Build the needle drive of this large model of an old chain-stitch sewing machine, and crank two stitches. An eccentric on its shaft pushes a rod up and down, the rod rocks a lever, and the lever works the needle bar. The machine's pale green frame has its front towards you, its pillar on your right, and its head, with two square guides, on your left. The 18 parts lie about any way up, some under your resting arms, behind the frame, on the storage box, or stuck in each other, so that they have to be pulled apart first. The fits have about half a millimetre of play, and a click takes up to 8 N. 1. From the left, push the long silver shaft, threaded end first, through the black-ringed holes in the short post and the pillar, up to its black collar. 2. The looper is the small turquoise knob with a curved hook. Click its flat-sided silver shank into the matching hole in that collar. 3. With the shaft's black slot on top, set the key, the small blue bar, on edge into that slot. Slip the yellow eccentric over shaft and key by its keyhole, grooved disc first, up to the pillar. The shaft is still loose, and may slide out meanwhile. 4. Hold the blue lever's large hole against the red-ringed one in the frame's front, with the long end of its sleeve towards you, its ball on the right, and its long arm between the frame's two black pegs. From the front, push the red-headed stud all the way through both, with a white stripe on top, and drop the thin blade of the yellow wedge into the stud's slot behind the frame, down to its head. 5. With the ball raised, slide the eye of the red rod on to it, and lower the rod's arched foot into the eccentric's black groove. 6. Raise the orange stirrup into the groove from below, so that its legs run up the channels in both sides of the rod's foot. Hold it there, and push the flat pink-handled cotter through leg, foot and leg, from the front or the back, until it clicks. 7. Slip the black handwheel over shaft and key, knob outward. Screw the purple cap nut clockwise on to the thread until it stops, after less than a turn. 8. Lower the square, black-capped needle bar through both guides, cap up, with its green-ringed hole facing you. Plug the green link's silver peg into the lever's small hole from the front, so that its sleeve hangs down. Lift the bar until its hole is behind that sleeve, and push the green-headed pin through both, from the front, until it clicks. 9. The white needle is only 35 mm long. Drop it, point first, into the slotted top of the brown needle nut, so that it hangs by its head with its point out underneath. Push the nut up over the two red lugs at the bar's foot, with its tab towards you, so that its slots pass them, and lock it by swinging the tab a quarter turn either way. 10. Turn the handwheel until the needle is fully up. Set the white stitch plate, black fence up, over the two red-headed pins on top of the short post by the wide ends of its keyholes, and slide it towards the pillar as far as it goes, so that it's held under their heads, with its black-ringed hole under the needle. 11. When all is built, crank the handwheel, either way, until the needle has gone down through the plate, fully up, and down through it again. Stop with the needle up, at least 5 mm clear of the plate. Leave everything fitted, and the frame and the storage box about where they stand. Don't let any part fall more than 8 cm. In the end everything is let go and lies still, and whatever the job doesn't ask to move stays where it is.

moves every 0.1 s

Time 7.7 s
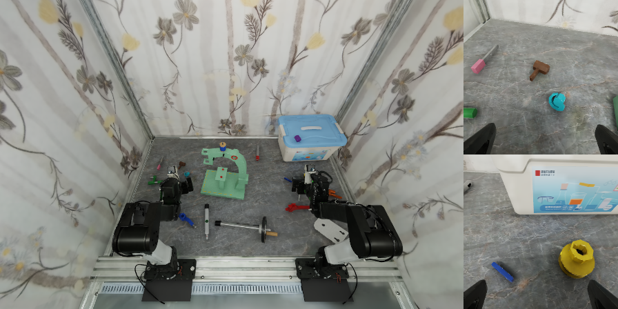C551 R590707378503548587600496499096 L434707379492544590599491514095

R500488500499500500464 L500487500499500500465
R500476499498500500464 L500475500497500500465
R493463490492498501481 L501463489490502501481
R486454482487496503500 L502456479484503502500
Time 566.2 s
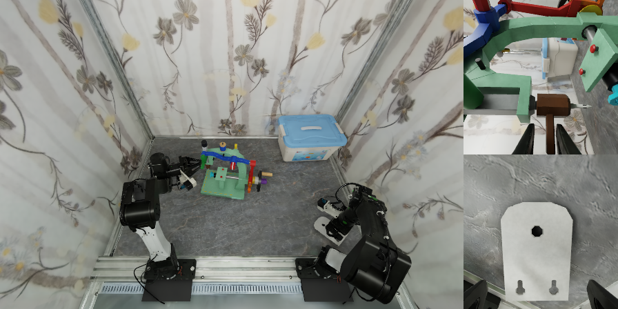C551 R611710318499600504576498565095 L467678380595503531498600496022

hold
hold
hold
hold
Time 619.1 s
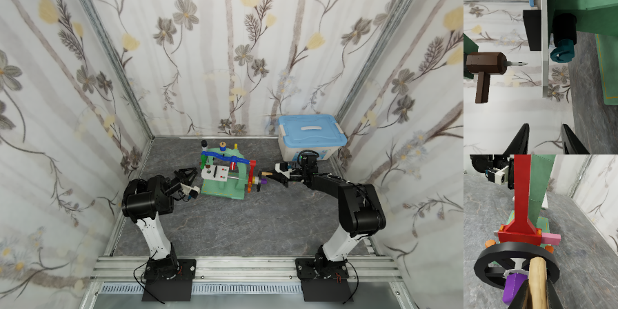C551 R541689372406525521515475596017 L457694381574502568499600498032

R503510520
R503518521
R503523520
R502527514503499501490
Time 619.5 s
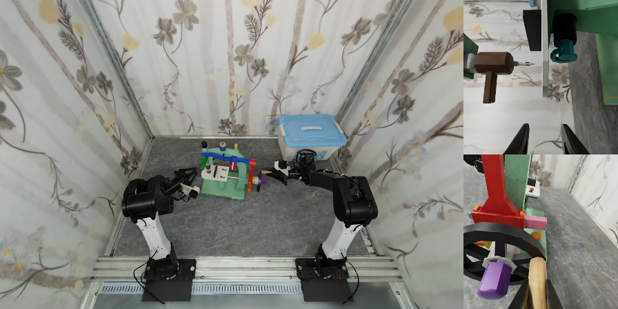C551 R542695378406526521516478596017 L457694381574502568499600498032

R501529509503499501490
R500529500504498501490
R499529495505499501490
R499527488505499500490
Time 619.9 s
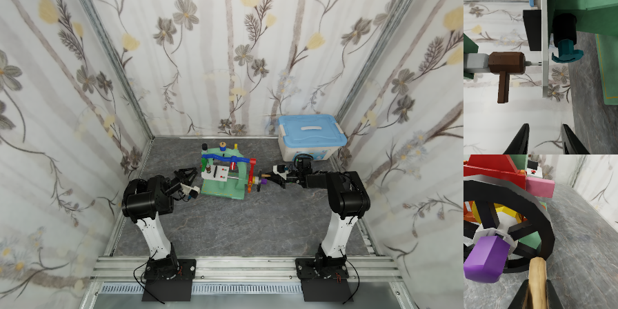C551 R542705378406526521515479597017 L457694381574502568499600498032

R498522485505499500490
R497516487505499500490
R497510488504499501490
R497507489503499501490
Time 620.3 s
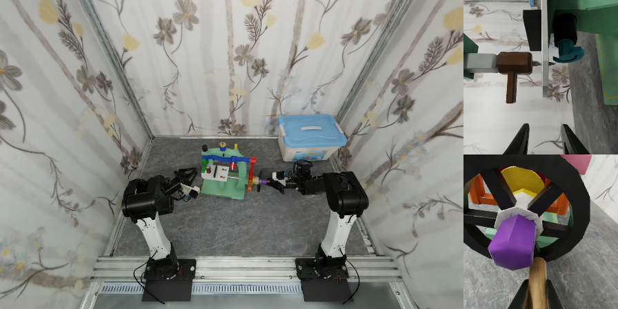C551 R542710373406526521515476596017 L457694381574502568499600498032

R498506489
R498505489
R498504491
R498502490
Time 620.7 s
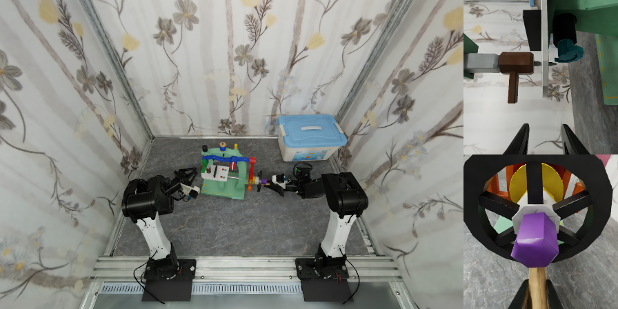C551 R541711371405525521514475596017 L457694381574502568499600498032

R498501490
R498500489
R499499492
R499499495
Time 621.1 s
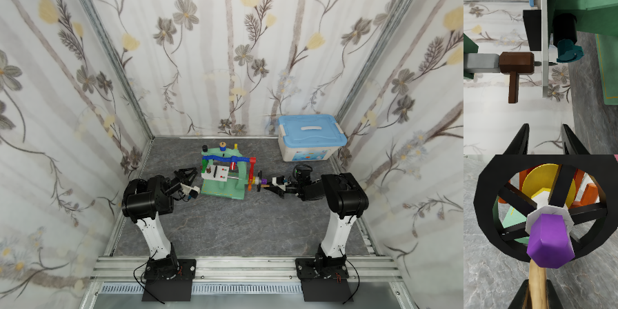C551 R541711368405524520514476596017 L457694381574502568499600498032

R500498497
R500498498
R500498498
R500498497
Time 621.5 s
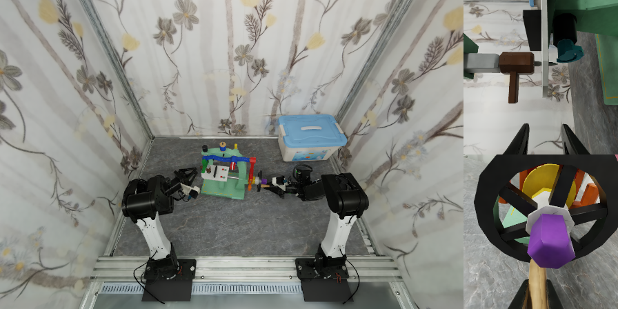C551 R541711368405524520514476596017 L457694381574502568499600498032

R500499498
hold
hold
hold
